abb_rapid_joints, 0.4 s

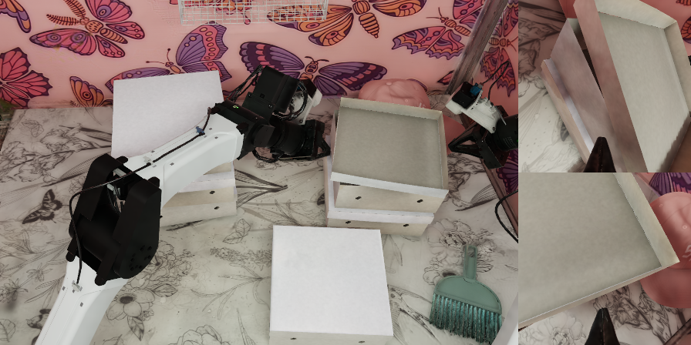R joints -22 125 114 -69 -39 -77, 466 -380 160, 37 54 -75, 85 -53 4, 0. L joints -36 139 123 -28 27 -27, 465 -132 145, 25 -75 -61, -45 -65 61, 0. Camera -117 1 803, 62 -1 -78, 0 -100 1
T_ROB_R: MoveAbsJ [-21.8,125.1,113.8,-68.5,-39.3,-77.1], vmax, fine, tool0;
T_ROB_R: g_MoveTo 0.0;
T_ROB_L: MoveAbsJ [-36.3,139.0,123.2,-28.3,27.4,-27.4], vmax, fine, tool0;
T_ROB_L: g_MoveTo 0.0;

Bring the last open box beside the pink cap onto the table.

T_ROB_R: MoveAbsJ [-21.8,127.7,112.6,-69.6,-40.5,-77.6], vmax, fine, tool0;
T_ROB_R: g_MoveTo 0.1;
T_ROB_L: MoveAbsJ [-36.3,139.9,122.6,-26.3,25.8,-28.2], vmax, fine, tool0;
